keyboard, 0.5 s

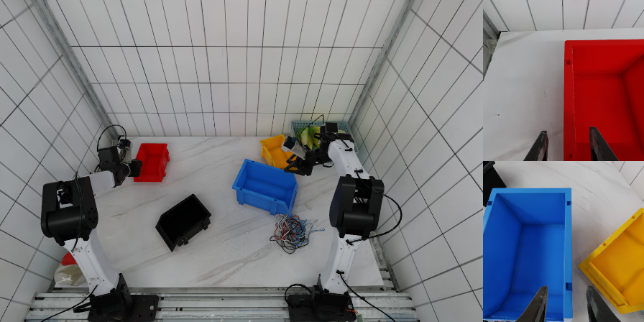R 182 723 562, -67 70 24, 35 2 94, 41. L -451 806 633, 0 64 77, 100 1 0, 39. Camera 878, 0 78 63, 100 0 0

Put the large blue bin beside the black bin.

R> a17 f43 w9 q1 x1 L> r27
